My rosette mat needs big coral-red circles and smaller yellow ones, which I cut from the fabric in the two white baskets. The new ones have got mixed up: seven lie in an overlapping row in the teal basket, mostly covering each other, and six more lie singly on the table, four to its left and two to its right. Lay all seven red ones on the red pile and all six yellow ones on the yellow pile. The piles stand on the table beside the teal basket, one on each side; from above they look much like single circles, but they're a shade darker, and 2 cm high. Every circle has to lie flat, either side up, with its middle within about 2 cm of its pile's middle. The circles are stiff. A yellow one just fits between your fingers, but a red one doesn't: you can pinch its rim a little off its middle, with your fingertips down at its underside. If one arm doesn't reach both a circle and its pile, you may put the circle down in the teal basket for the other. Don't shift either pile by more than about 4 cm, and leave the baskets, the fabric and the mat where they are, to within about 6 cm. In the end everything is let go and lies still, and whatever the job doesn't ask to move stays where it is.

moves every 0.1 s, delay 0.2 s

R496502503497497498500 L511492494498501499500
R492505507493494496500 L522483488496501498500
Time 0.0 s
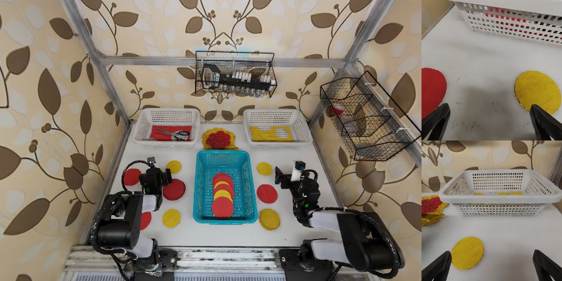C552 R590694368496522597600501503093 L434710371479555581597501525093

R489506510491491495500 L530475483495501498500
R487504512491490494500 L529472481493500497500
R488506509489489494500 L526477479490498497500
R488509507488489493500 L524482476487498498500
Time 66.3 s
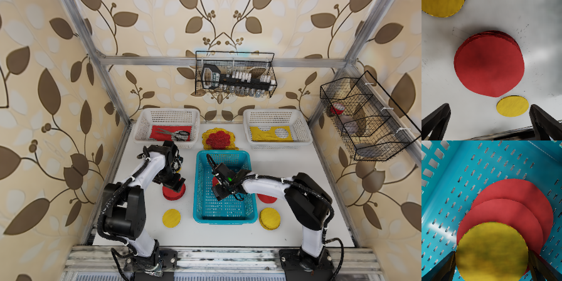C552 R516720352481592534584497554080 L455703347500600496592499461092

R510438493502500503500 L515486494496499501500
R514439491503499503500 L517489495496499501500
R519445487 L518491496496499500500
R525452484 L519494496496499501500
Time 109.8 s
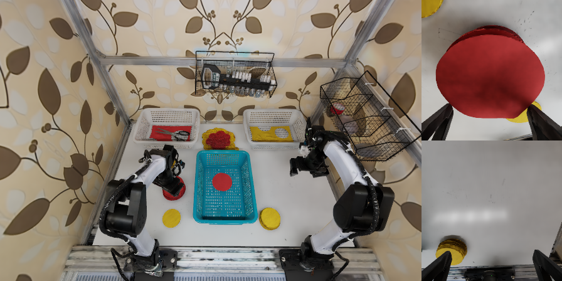C552 R602688354501600500600499495093 L453710346499600494587498450086

hold
hold
hold
hold
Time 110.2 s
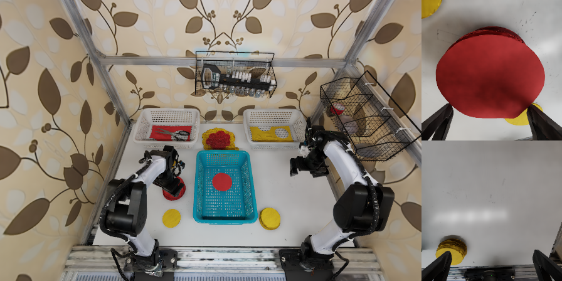C552 R602688354501600500600499495093 L453711346499600494587498450086

hold
L501498500
L501497501
L501497501
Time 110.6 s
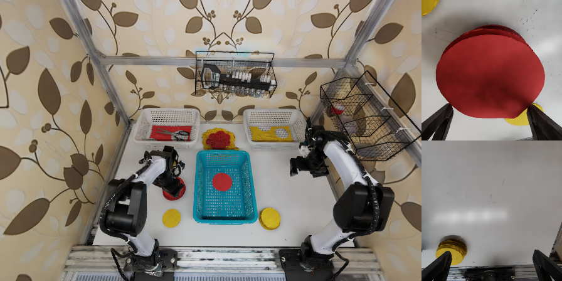C552 R602688354501600500600499495093 L453711346499600494587498450086

L500498501
L500498501
L500498501
L500498501
L500498500
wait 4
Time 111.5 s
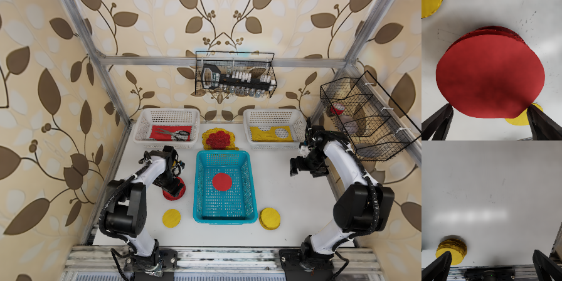C552 R602688354501600500600499495093 L453711346499600495587498450086

hold
L500500500500500500514
L500500500500500500507
L500499500500500500505
L500498500
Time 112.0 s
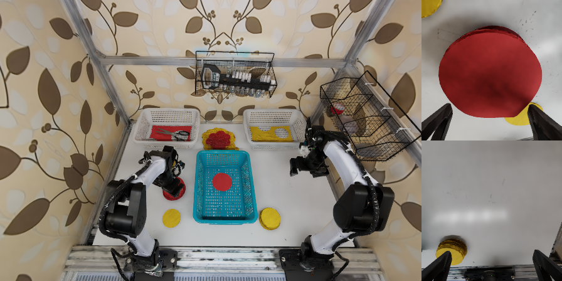C552 R602688354501600500600499495093 L453711346499600495587498450090

L500494500
L500489500
L500481500
L500473501
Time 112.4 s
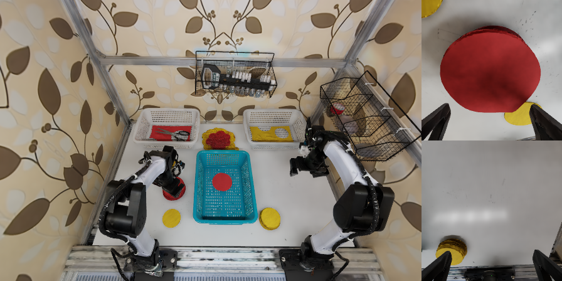C552 R602688354501600500600499495093 L453711346499600495587498450092

L515459505
L529449506501500499500
L539453504
L543464499
